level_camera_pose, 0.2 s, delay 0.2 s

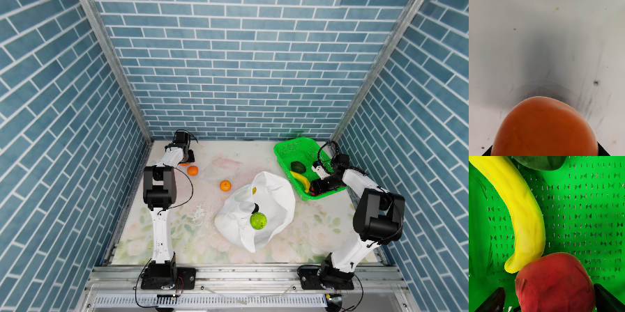R 436 830 495, -12 94 31, 94 1 34, 79. L -258 849 672, -13 88 46, 96 1 27, 65. Camera 889, 2 77 64, 100 -2 0
R609707374488594531594501534079 L435712418487588546596501527065

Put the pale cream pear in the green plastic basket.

R607695371488595530593500536080 L435712418486588546596501527024
